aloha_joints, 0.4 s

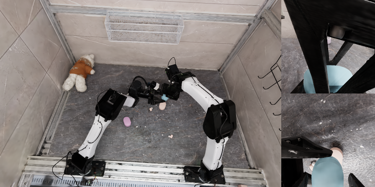R joints 25 116 98 -57 -4 36, 410 -110 112, 21 17 -96, -17 -96 -21, 59. L joints -28 149 90 62 70 -7, 414 -98 91, -15 -99 2, -99 15 8, 59. Camera -84 40 869, 55 1 -83, 5 -100 3
[-0.485, 2.597, 1.570, 1.081, 1.229, -0.125, 0.63, 0.433, 2.027, 1.714, -0.993, -0.075, 0.625, 0.63]

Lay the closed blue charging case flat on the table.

[-0.485, 2.597, 1.570, 1.081, 1.229, -0.125, 0.52, 0.434, 2.026, 1.721, -0.994, -0.075, 0.626, 0.38]
